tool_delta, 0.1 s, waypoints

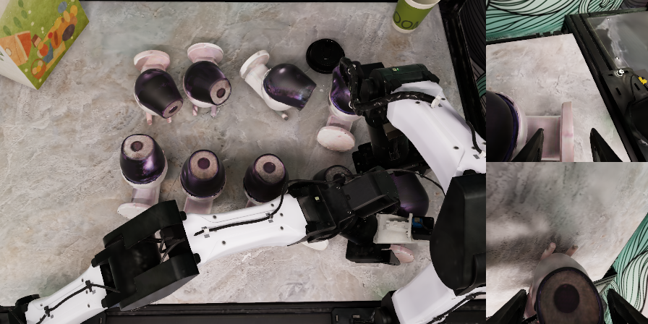R 301 736 261, 40 89 -22, 92 -36 17, 83. L 288 759 137, 76 61 -24, -25 -7 -97, 48. Camera 828, 2 93 37, 100 -2 0

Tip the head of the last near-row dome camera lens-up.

R501501499500500500499 L501499499498499501499
